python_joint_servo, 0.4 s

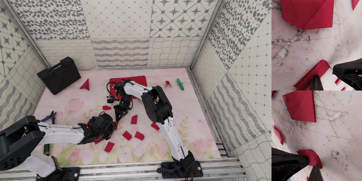R joints 36 137 109 -73 -37 -16, 279 22 24, -49 41 -77, 57 -52 -64, 0. L joints -52 91 33 7 -12 -102, 240 44 14, 51 -37 -77, 63 -45 63, 0. Camera -106 -68 794, 62 -3 -79, -5 -100 0
right.servo_j([0.632, 2.395, 1.905, -1.268, -0.648, -0.287])
right.gripper.move(0.000)
left.servo_j([-0.916, 1.595, 0.578, 0.122, -0.205, -1.777])
left.gripper.move(0.000)

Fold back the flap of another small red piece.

right.servo_j([0.672, 2.401, 1.883, -1.262, -0.590, -0.281])
left.servo_j([-0.911, 1.616, 0.563, 0.055, -0.191, -1.775])
